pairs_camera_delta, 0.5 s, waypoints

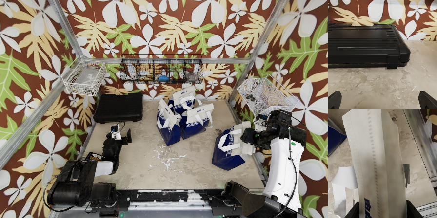R 418 154 644, 5 29 95, 93 33 -15, 53. L -268 141 830, -1 -60 80, 100 -3 -2, 94. Camera 839, -1 -66 -75

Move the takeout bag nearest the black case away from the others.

R: position x=+2 y=-2 z=+4 rotation rx=-0.4 ry=-0.4 rz=+0.9 grip=-3 | L: position x=+0 y=+0 z=+0
